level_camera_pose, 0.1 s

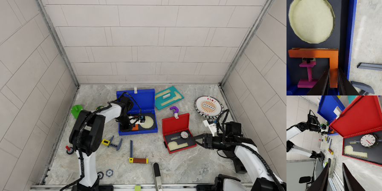R 266 741 339, -85 41 34, 50 83 24, 30. L -75 859 465, 26 96 3, 10 1 -99, 18. Camera 886, 1 76 65, 100 -1 0
R566685335415541534550583524030 L481715366526596503510501401018

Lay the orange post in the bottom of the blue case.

R566685335415541534550583524029 L481715366526596503510501401033
